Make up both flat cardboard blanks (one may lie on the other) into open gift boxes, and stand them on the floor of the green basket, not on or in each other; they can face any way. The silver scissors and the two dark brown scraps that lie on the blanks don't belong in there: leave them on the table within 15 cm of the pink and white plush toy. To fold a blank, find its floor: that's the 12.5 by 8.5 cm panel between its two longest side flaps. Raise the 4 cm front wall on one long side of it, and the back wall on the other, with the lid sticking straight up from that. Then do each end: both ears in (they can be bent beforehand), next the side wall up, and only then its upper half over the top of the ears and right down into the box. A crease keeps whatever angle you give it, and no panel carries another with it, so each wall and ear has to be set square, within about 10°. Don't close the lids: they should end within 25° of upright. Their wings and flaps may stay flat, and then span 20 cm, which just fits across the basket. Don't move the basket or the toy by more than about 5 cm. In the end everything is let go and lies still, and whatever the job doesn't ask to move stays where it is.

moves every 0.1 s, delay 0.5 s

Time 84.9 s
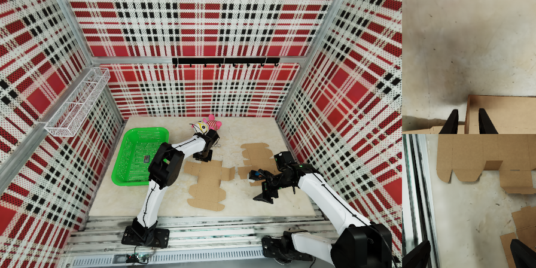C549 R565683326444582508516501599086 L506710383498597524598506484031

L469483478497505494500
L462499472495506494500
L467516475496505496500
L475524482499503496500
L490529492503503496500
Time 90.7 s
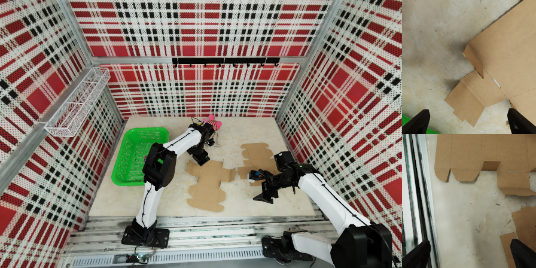C549 R565683326444582508516501599086 L499697374495600506562508422086

L539490502503535483500
L530503501504521487500
L524515502504511490500
L517524501502505494500
L513526501501503495500
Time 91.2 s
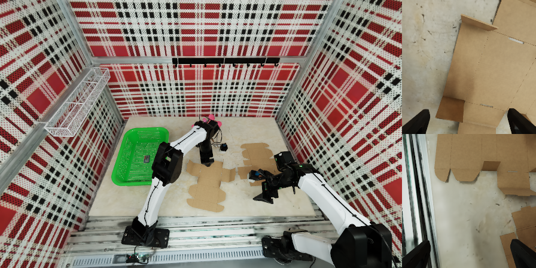C549 R565683326444582508516501599086 L514698376515599497506496400086

L512520502500502496500
L510517500499501497500
L507513499498501498500
L504512496498501498500
L504509496
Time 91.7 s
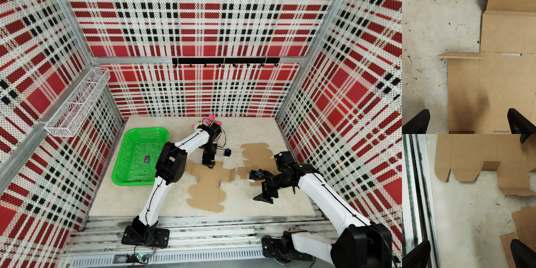C549 R565683326444582508516501599086 L520706376522597494484498401086

L504509496498501498500
L504509496
L504509496
L504509496
L504509496
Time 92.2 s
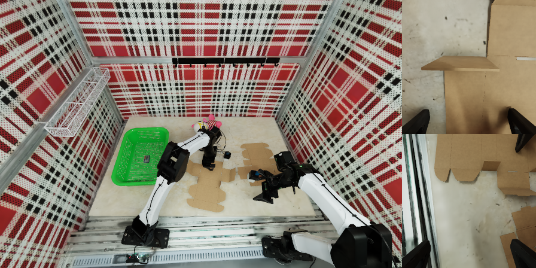C549 R565683326444582508516501599086 L521712377522597494484498401086

L504509496
L504509496
L504509496
L504509496
L504509496
L504509496
L504509496
L501506493498502499487
L497502489498504499487
L496503490499503499488
L496503493499503500495
L495503494498502501493
L494503494498502501495
L492504492499501501493
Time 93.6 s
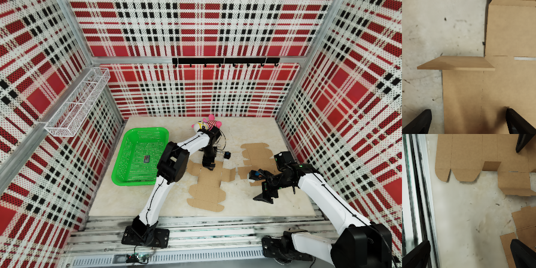C549 R565683326444582508516501599086 L521712376523597494483498401078

L490504490499501501495
L493502493504502501492
L495499496507501500494
L498495502516501499493
L500491508523499497495
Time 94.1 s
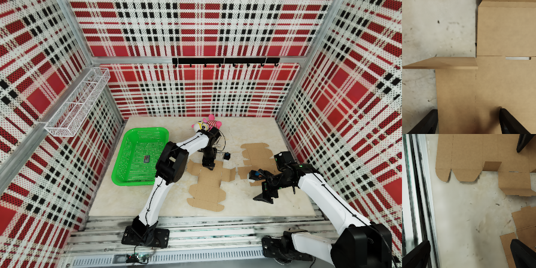C549 R565683326444582508516501599086 L521712375525597494482499402066

L502486510533499496493
L504482512541498494495
L502484509541498494495
L501486506539498494500
L498498501521498498500
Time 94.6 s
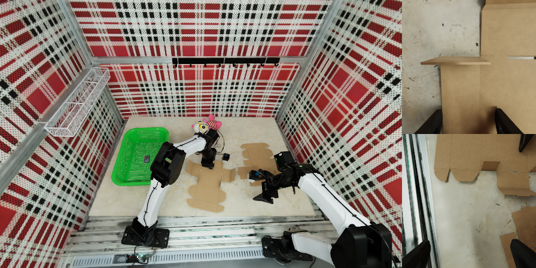C549 R565683326444582508516501599086 L521711376531595505482511402056

L496509495505499502500
L496512486480499508524
L496514476462499513524
L494515469446499516508
L489517460437500516495
